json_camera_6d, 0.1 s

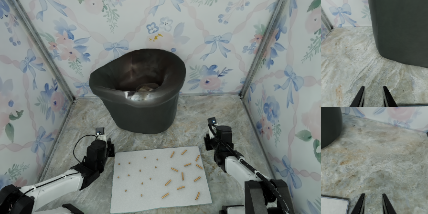R 250 138 891, -2 -23 97, 97 -24 -3, 25. L -264 163 875, -7 -40 91, 100 -4 6, 26. Camera 876, -4 -66 -75
{"right": {"position": [0.250, 0.138, 0.891], "rotation": [-0.236, -0.945, -0.228, 0.971, -0.235, -0.032], "gripper": 0.025}, "left": {"position": [-0.264, 0.163, 0.875], "rotation": [-0.007, -0.917, -0.399, 0.997, -0.035, 0.064], "gripper": 0.026}}

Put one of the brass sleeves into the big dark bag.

{"right": {"position": [0.238, 0.166, 0.878], "rotation": [-0.381, -0.924, -0.023, 0.923, -0.382, 0.055], "gripper": 0.025}, "left": {"position": [-0.235, 0.190, 0.873], "rotation": [0.023, -0.988, -0.150, 0.997, 0.013, 0.071], "gripper": 0.025}}
